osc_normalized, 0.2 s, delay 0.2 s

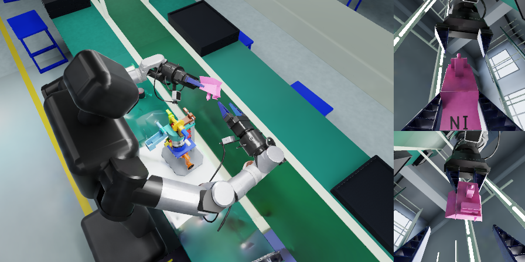R 479 -59 404, 0 100 5, -75 -3 66, 83. L 459 58 410, 24 -96 17, 65 3 -76, 43. Camera 26 -536 1228, 29 45 -84, 83 -55 0

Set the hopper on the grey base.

[-0.028, -0.065, -0.075, -0.045, -0.116, -0.045, -0.61, 0.053, 0.023, 0.114, -0.089, 0.081, 0.034, 0.46]
